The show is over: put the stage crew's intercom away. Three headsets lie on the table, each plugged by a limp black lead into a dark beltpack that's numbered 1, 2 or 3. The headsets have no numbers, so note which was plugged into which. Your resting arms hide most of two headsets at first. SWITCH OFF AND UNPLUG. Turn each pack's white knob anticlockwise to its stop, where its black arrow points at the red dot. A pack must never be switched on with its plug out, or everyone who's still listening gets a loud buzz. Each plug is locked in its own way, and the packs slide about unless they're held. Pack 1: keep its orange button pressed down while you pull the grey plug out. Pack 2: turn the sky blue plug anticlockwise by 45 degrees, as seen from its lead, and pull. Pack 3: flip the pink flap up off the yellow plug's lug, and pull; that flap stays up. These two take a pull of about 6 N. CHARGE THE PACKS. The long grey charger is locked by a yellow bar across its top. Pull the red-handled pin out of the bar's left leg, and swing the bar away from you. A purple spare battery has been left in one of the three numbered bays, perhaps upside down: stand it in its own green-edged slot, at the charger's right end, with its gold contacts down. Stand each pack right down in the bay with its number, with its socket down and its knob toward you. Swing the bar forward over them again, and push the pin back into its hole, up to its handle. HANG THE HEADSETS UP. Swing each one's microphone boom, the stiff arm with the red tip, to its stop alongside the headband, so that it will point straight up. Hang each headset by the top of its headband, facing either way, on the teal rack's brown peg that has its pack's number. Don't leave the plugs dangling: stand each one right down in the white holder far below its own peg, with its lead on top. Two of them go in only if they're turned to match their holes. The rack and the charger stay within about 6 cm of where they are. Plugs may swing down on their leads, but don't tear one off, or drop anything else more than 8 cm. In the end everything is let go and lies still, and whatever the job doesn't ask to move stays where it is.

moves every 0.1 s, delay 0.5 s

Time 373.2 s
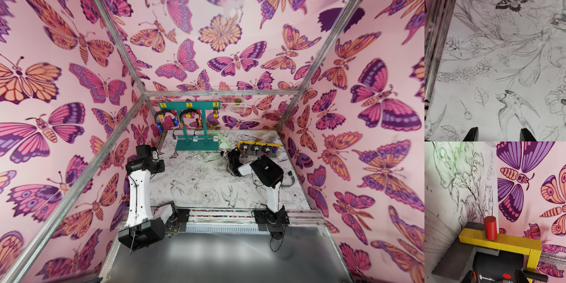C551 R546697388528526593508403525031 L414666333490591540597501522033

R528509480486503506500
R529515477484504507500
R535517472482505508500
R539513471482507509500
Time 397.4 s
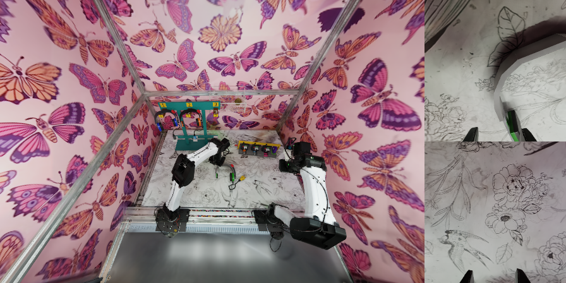C551 R600667329510593535598496481033 L502700354500600500591500458033

R501498507506502500500
R501498507506502500500
R501498507505502500500
R501497506505501500500
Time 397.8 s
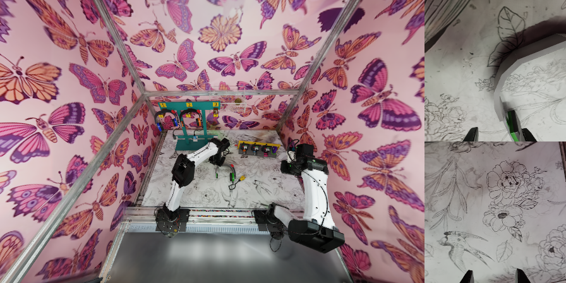C551 R602667327512593536597498474033 L502700354500600500591500458033

R501497505504501500500
R501498503
hold
hold
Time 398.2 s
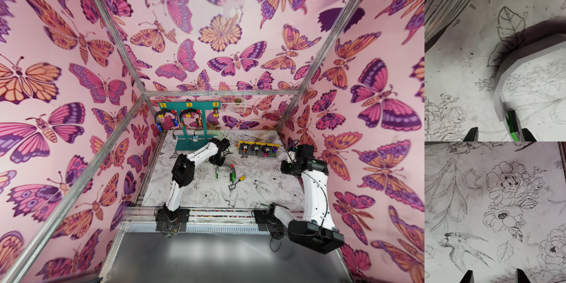C551 R602667328512592537596499473033 L502700354500600500591500458033

hold
hold
hold
hold
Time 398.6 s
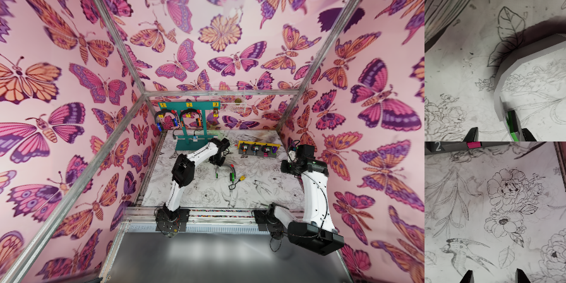C551 R602666329512590541596499472033 L502700354500600500591500458033

L500512499
L500522499
L499530498
L499530497
L500523498
L501518500
L500516499
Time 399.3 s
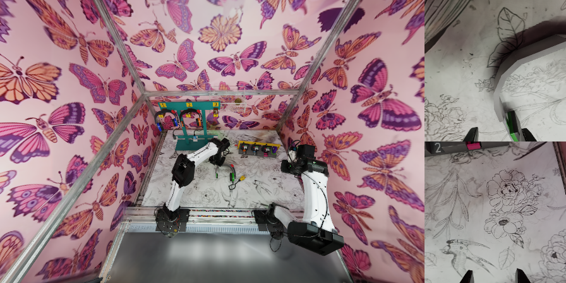C551 R602666329512590541596499472033 L503702355501600501591499458033

L499516498
L498517496
L498516496
L498515496498500501500
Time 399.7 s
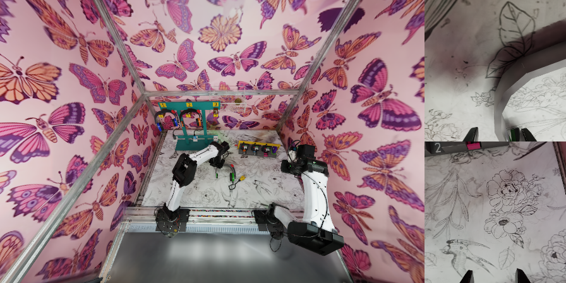C551 R602666329512590541596499472033 L502709354500600500591500458033

L498515496
L498513496
L497510495
L497507495
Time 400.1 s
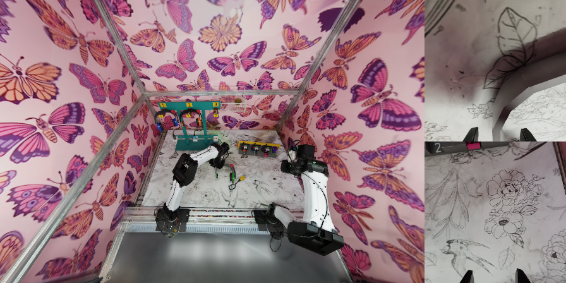C551 R602666329512590541596499472033 L503712355501600501591499458033

L496506494
L496506494
L496506494
L497504495
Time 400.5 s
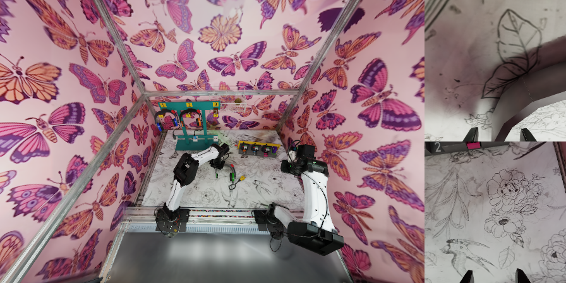C551 R602666329512591541596499472033 L503714355501600501591499458033

L499502497
hold
hold
hold
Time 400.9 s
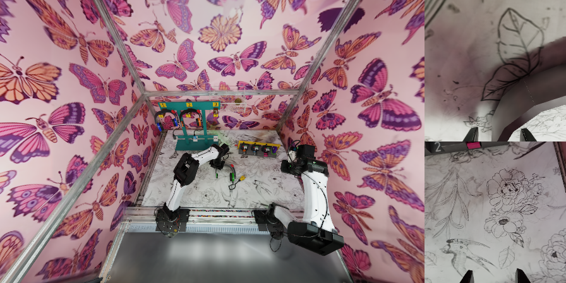C551 R602666329512591541596499472033 L502715354500600500591500458033

L500500500500499500466
L500500500500500500466
L500499500500499500486
L501499500500500500493
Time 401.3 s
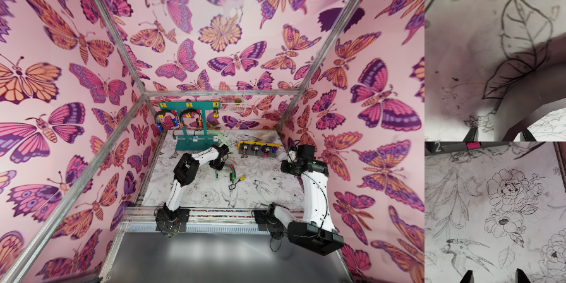C551 R602666329512591540596499472033 L502716354500600499591500458033

L501499500500500500493
L501499500500500500493
L500476500
L500453501
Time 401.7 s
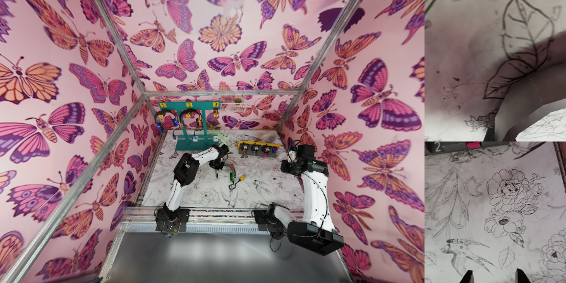C551 R602666329512591540596499472033 L502716354499600500591500458007

L497435507508502498493
L494426512515505495493
L489430512520507494493
L488432516524508494493
L488440518527509495493
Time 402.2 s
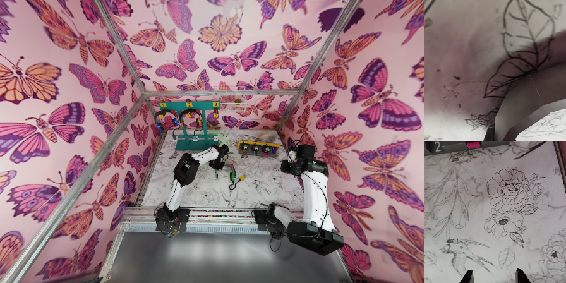C551 R602666329512591540596499472033 L502713354498600499591501458007

L490445523528508495493
L491445526530508495493
L492441530532507494493
L492437531534505494493
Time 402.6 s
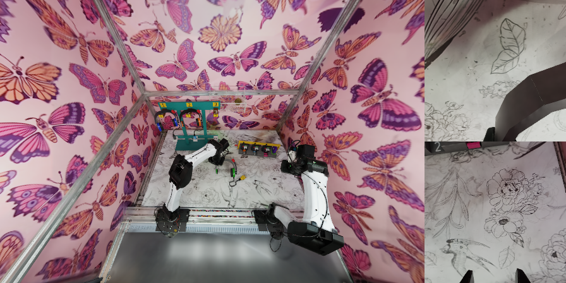C551 R602666329512591540596499472033 L501695356505599512589501454007

L491434533535504494493
L492432533535502495493
L491431533536501495493
L490429533536500495493
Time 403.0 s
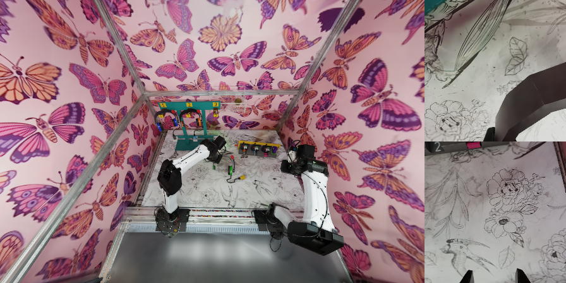C551 R602666329512591540596499472033 L498684359510594532585509447007

L489427532537499495493
L489422533538497494493
L488419532538496494493
L491432526531496494493
